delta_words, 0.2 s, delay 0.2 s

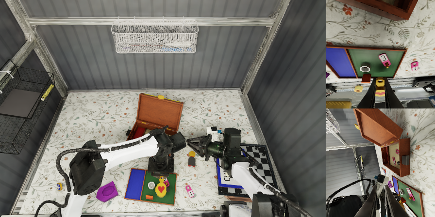R 115 728 407, -83 30 47, 22 95 -23, 20. L -10 810 289, 2 98 -18, 100 -3 -4, 19. Camera 882, 0 77 63, 100 0 0

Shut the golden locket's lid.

R up 5 tipaway 1 L right 15 down 16 near 6 tipaway 3 cw 6 tipleft 1 close 19
